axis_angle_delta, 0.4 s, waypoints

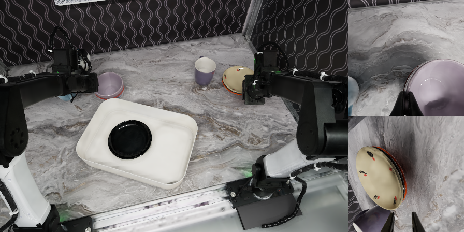R 331 -388 74, 54 -14 -83, -81 19 -55, 24. L 498 170 81, 61 -24 -75, -25 -96 10, 8. Camera -128 1 723, 54 -13 -84, -23 -97 0

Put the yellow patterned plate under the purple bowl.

right position: 1.1 -0.4 -1.3; rotation: 0.79 -0.48 -0.38 1.2; gripper: 2.5
left position: 0.0 0.0 0.0; rotation: -0.53 -0.79 -0.31 0.1; gripper: 0.0
